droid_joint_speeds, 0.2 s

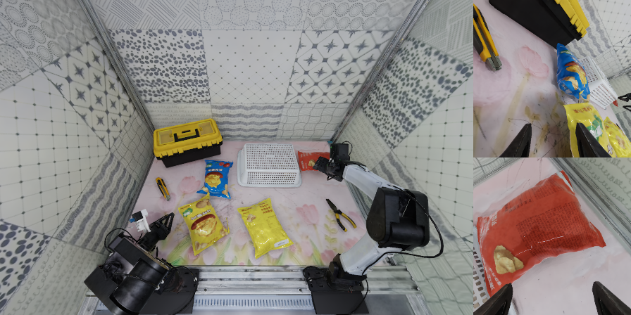R joints -8 100 69 -21 12 23, 444 -394 104, 54 -27 -80, -54 -84 -8, 82. L joints 60 72 5 7 75 11, 216 352 74, 90 -38 -22, -11 -68 73, 48. Camera -41 61 799, 63 0 -78, 0 -100 0

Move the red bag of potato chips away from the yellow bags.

[0.08, 0.02, -0.31, 0.67, 0.30, 0.52, 0.18, 0.00, 0.00, 0.00, 0.00, 0.00, 0.00, 0.48]
